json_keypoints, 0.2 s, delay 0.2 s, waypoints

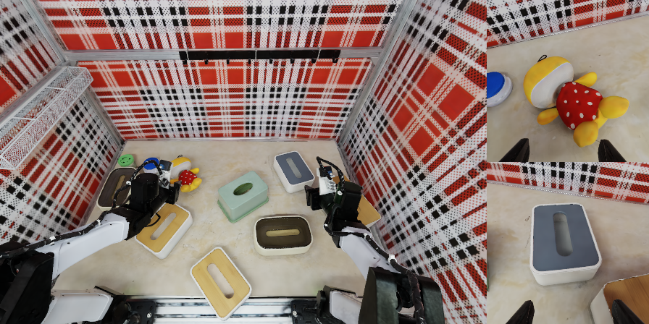R 368 -326 144, 88 12 -46, 16 -98 6, 64. L 395 202 145, 86 -10 -49, -20 -97 -15, 53. Camera -53 -65 795, 64 0 -77, -1 -100 -1
{"right": {"points": [262.4, -340.1, 199.1, 361.3, -284.5, 141.8, 375.0, -367.2, 146.8]}, "left": {"points": [291.1, 214.0, 204.6, 387.3, 166.5, 139.7, 402.0, 237.1, 150.8]}}

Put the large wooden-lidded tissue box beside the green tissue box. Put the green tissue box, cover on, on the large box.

{"right": {"points": [256.1, -366.9, 221.8, 342.8, -305.6, 152.2, 363.3, -385.9, 156.3]}, "left": {"points": [315.6, 162.8, 230.0, 388.6, 99.6, 150.0, 419.9, 163.9, 160.5]}}
